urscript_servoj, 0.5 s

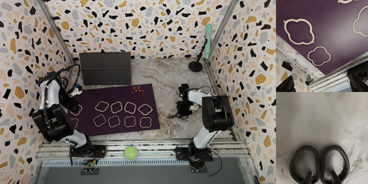R joints 9 97 50 -46 0 81, 251 -270 14, -2 -1 -100, -95 -30 2, 27. L joints 28 86 74 -80 -1 57, 214 419 159, -2 -1 -100, -50 -87 2, 80. Camera -199 -11 928, 56 4 -82, 3 -100 -2
servoj([0.1512, 1.6959, 0.8776, -0.7975, -0.0060, 1.4083]) # right
rq_move(179) # right
servoj([0.4888, 1.5027, 1.2838, -1.3896, -0.0197, 0.9987]) # left
rq_move(33) # left

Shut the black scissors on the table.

servoj([0.1407, 1.5637, 1.1502, -1.1842, -0.0082, 1.3896]) # right
rq_move(88) # right
rq_move(34) # left
